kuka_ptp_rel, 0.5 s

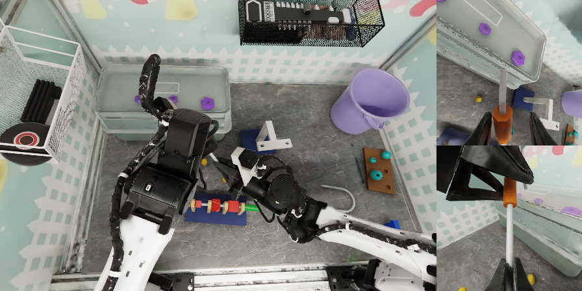R joints 56 103 59 36 4 8, 309 135 217, 61 78 -13, 78 -62 -11, 7. L joints -22 76 80 -45 -8 -49, 365 192 285, 75 -13 -65, 31 -80 52, 38. Camera 127 179 750, 40 -8 -91, -4 -100 7

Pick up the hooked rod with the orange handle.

R: GRIP(0.0)
L: PTP_REL {A1 0.06, A2 -0.17, A3 -0.44, A4 0.65, A5 0.02, A6 0.11}
L: GRIP(38.5)
